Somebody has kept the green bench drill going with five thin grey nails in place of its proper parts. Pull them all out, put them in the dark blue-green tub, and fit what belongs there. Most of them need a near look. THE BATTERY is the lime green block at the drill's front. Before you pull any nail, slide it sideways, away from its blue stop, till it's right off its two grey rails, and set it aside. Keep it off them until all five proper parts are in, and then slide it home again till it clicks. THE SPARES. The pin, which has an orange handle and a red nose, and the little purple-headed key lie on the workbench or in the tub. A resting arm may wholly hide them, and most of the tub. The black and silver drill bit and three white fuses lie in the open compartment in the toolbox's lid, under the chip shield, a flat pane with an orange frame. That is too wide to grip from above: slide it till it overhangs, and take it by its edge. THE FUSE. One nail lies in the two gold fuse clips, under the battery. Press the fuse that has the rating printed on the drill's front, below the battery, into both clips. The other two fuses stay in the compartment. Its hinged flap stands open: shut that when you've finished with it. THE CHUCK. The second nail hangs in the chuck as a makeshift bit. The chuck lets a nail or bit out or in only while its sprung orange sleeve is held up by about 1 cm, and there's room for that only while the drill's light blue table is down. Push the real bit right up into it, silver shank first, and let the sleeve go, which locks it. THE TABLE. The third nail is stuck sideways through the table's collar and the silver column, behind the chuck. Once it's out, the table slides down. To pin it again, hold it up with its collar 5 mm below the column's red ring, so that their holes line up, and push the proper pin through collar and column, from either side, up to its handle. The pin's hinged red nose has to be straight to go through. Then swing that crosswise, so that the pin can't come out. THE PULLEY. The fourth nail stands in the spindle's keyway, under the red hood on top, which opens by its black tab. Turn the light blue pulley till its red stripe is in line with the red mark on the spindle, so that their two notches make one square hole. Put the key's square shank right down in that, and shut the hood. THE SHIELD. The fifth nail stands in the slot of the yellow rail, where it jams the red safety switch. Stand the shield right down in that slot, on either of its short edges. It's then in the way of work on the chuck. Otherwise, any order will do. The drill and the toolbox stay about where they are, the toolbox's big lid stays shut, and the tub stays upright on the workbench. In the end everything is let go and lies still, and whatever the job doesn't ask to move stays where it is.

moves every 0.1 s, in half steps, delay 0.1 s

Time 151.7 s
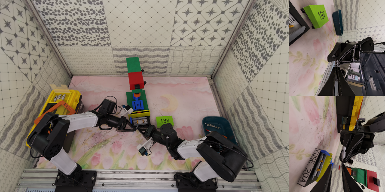C553 R496691339416525547475403507024 L491687335593528475523405479006

R488470507509500509500 L503498492
R488472507509498509500 L503498492
R488472507507498510500 L503498490
R488470505507498510500 L503498490
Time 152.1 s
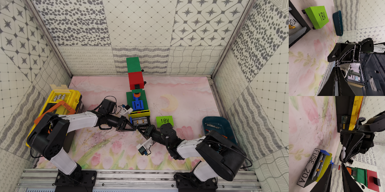C553 R495691339416525548475403507024 L491687335593528475523405479006

R490470505507498508500 L503498490
R490470505509498507500 L503498490
R490472505509498507500 L503498490
R490472505509498507500 L505498490
R490470505509498507500 L505498490
R490472505507498508500 L503498490
R490472505507498508500 L503498490
R490472505509498507500 L503498490
R490472505509498507500 L503498490
R490472505509498507500 L503498490
R490472505507498508500 L503498490
R490472505509498507500 L503498490
R490472505509498507500 L503498490
R490472505509498507500 L503498490
R490472505509498507500 L503498490
R490472505507498508500 L503498490
R490472505507498508500 L503498490
R490472505509498507500 L503498490
R490472505509498507500 L503498490
R490472505509498507500 L503498490
R490472505509498507500 L503498490
R502486502504500504500 L503498490
R510496497500500502500 L503498490
R512498497 L503498490
R520494493 L503498490
R525492486 L503498490
R529492482 L503498490
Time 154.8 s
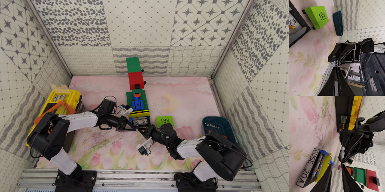C553 R495688339415522548478403505024 L492687333592527472522405479006

R529510482496500496500 L496502504
R525530482491500491500 L493504511
R521538485489500489500 L493506511
R519532487491500491500 L495506510
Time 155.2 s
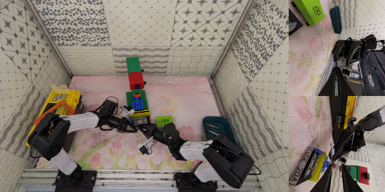C553 R497684339414519548480402502024 L492686332592526471520404479006

R519524487494500494500 L495506508
R517518489496500496500 L496506506
R515514489498500496500 L498506504
R515518489 L498506502
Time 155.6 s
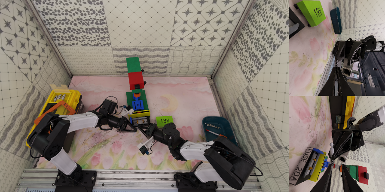C553 R497683339414518548481402502024 L492686333592526472521404479006

R515520489 L498506502
R515524489496500494500 L498504500
R515524489496500494500 L500504500
R515524491496500494500
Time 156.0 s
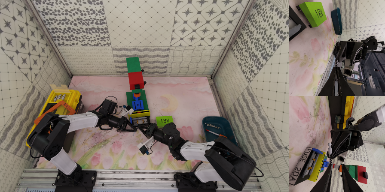C553 R497683338414517548481402501024 L492686333592527473522405479006

R513522491496500494500
R510516495
R506512498
R504510498
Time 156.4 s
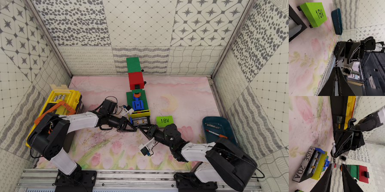C553 R498685338414519548480402502024 L492686333592527473522405479006

R502508498
R502506498
hold
hold
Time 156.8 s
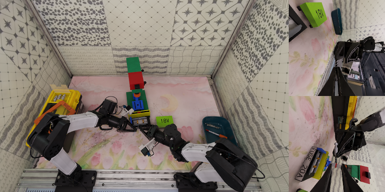C553 R499686337415520548478402503024 L492687333592527473522405479006

hold
R492502503
R484502507
R486502507
R483498513
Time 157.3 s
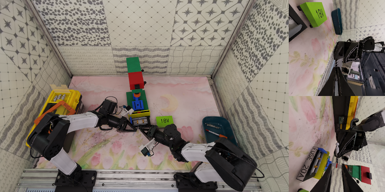C553 R499688337415523547477403505024 L492687333592527473522405479006

R479488515504500506500
R477486518504500506500
R475484518506500506500
R473480518507500508500
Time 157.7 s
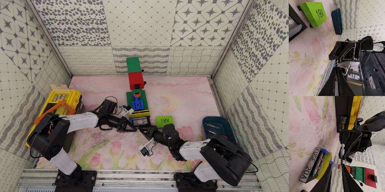C553 R497690338415524547476403506024 L492687333592527473522405479006

R473480516507500508500
R479482513506502506500
R483482511504502506500
R487480511504502506500
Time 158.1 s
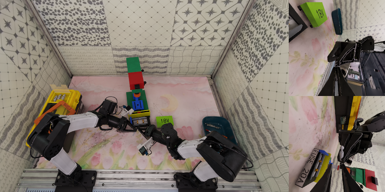C553 R496690339415523547476403505024 L492687333592527473522405479006

R487482511504502506500
R487482511504502506500
R487482511504502506500
R491484509504502506476
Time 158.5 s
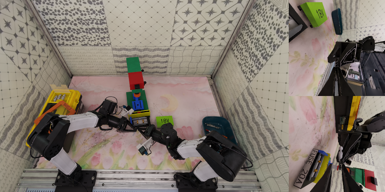C553 R495688339414522547477403504024 L492687333592527473522405479006

R494490506502502504476
R498496502500500502492
R498496502
R498496502
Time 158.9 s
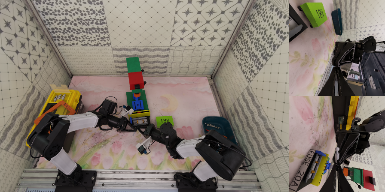C553 R494688340414521547478402503005 L491687334592527473522405479006

R498496502
R498496502
hold
R498496502
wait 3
L500500500500502500519
L500500500500502500519
L500500500500502500514
R504510496
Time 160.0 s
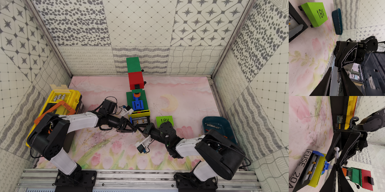C553 R493685341414518548480402502005 L491687333592528473522405480023

R527510484 L475490512
R547506477496502496496 L447482524502498500500
R549506485486498501496 L446482532512492501500
R538510499474496506496 L456490531520488503500
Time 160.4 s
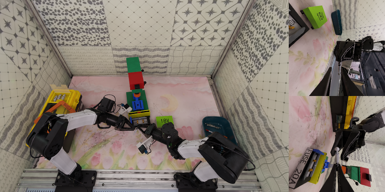C553 R498683340415516549482402501005 L486684338593528476522405477023

R519526515460492507496 L480492523530488504506
R505534522451486509496 L490488531540484503506
R496528530447484514496 L495492542548478505507
R494526530445484518496 L496494552551472507500
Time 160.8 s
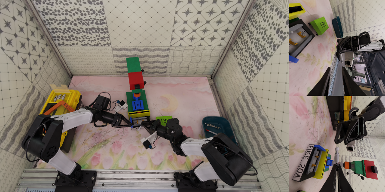C553 R501685347414520546488403519005 L485683340594530484523409464030

R494524526445482518496 L498494560551470507505
R494524524443482518496 L498488564552468504500
R494522526443484520496 L501486566554468504505
R494522524441484520496 L499484566554466504500
